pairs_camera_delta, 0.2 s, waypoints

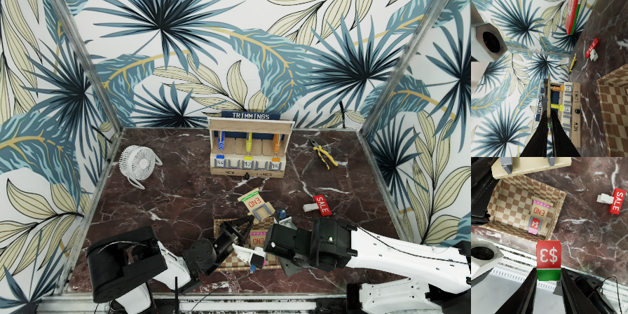R 148 264 694, -7 37 93, 93 -31 20, 31. L 44 184 761, 71 -58 39, 12 65 75, 4. Camera 879, 2 -62 -78

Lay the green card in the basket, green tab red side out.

R: position x=-10 y=-10 z=+3 rotation rx=-0.2 ry=-1.0 rz=+0.2 grip=-10 | L: position x=+13 y=+19 z=-6 rotation rx=+2.5 ry=-2.1 rz=+5.6 grip=-4
